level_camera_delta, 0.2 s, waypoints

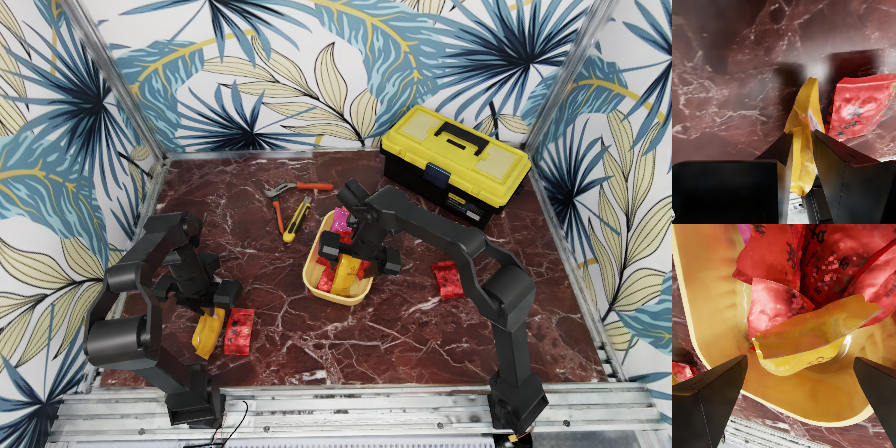R 16 793 397, -33 93 -13, 94 32 -11, 77. L -305 809 304, 7 95 -31, 98 -12 -15, 11. Camera 869, -2 83 55, 100 2 0

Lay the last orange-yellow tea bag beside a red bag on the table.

R499505501500501501499 L500500500500499501489
